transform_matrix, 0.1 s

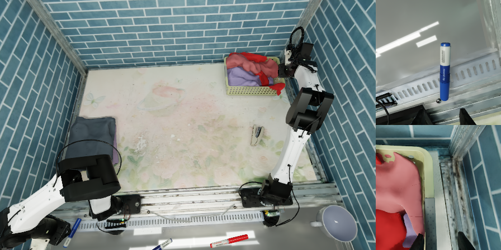R 591 -511 96, 61 -17 -77, -10 -99 14, 35. L -79 457 89, -8 3 -100, 36 93 0, 37. Camera -86 6 868, 46 -1 -89, -5 -100 -1
right matrix: 0.783 -0.099 0.614 0.591 0.009 -0.985 -0.170 -0.511 0.622 0.139 -0.771 0.096; gripper: 0.035
left matrix: -0.928 0.363 -0.079 -0.079 0.362 0.932 0.025 0.457 0.083 -0.005 -0.997 0.089; gripper: 0.037

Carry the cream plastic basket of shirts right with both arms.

right matrix: 0.815 -0.095 0.572 0.578 -0.043 -0.994 -0.104 -0.498 0.578 0.061 -0.814 0.097; gripper: 0.036
left matrix: -0.929 0.362 -0.079 -0.079 0.361 0.932 0.025 0.457 0.083 -0.005 -0.997 0.089; gripper: 0.036
